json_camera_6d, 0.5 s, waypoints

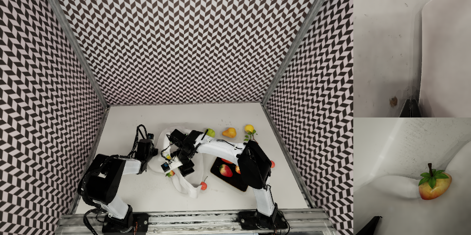R 7 261 833, -29 75 60, -53 -65 55, 84. L -139 191 964, 16 -9 98, 98 13 -14, 2. Camera 889, -2 -63 -77
{"right": {"position": [0.007, 0.261, 0.833], "rotation": [-0.798, 0.155, -0.583, -0.527, -0.649, 0.549], "gripper": 0.084}, "left": {"position": [-0.139, 0.191, 0.964], "rotation": [0.119, -0.987, -0.112, 0.981, 0.134, -0.143], "gripper": 0.002}}

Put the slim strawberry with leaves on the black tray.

{"right": {"position": [0.001, 0.265, 0.837], "rotation": [-0.793, 0.151, -0.590, -0.532, -0.645, 0.549], "gripper": 0.085}, "left": {"position": [-0.139, 0.191, 0.964], "rotation": [0.116, -0.986, -0.117, 0.980, 0.133, -0.145], "gripper": 0.000}}
